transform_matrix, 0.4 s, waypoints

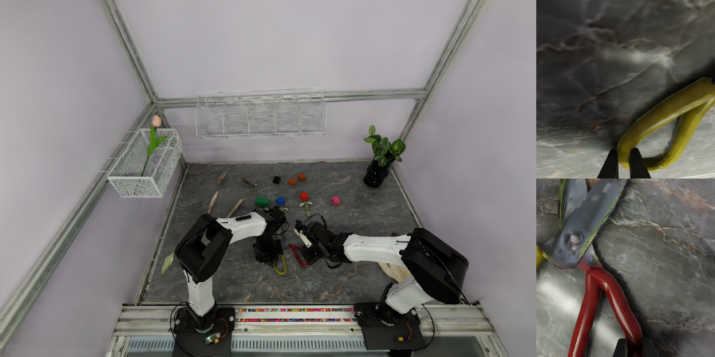R 224 -64 20, 34 33 -88, 56 -82 -8, 12. L 179 65 18, -29 -19 -94, 15 -98 15, 10. Camera -131 63 880, 66 1 -75, -3 -100 -4
right matrix: 0.751 0.564 0.343 0.224 0.468 -0.821 0.326 -0.064 0.465 -0.084 -0.881 0.020; gripper: 0.012
left matrix: 0.943 0.152 -0.295 0.179 0.097 -0.977 -0.191 0.065 -0.317 0.152 -0.936 0.018; gripper: 0.010

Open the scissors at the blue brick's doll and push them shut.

right matrix: 0.738 0.587 0.333 0.224 0.488 -0.805 0.336 -0.066 0.466 -0.085 -0.881 0.022; gripper: 0.000
left matrix: 0.943 0.137 -0.303 0.179 0.082 -0.979 -0.187 0.065 -0.323 0.152 -0.934 0.018; gripper: 0.000
